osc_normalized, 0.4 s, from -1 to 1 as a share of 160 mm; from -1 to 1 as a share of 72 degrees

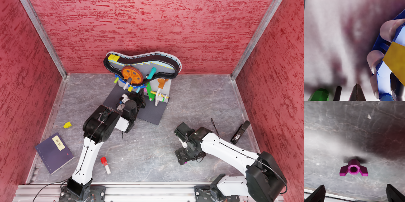R 152 -184 65, -1 -1 -100, 32 -95 0, 84. L 532 51 103, 95 -30 0, 11 33 94, 0. Camera -132 21 962, 57 -3 -82, -1 -100 3

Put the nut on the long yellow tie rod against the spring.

[0.000, 0.001, -0.087, 0.000, 0.005, -0.006, -0.85, 0.000, 0.000, 0.000, 0.000, 0.000, 0.000, 1.00]
